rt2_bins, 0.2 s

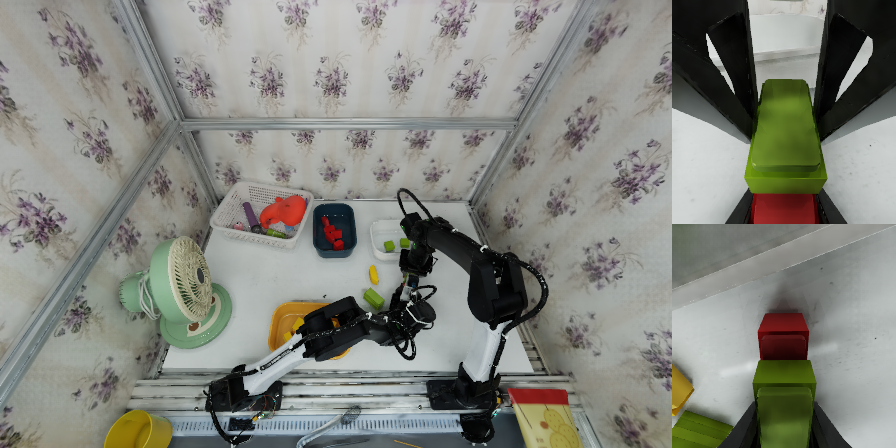R 347 -204 64, 0 0 -100, -27 -96 0, 31. L 317 -196 22, 91 -26 -32, -26 -96 2, 31. Camera -123 64 889, 64 -1 -77, -1 -100 1

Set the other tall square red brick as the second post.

0 128 128 128 128 128 128 255 128 128 128 128 128 128 255
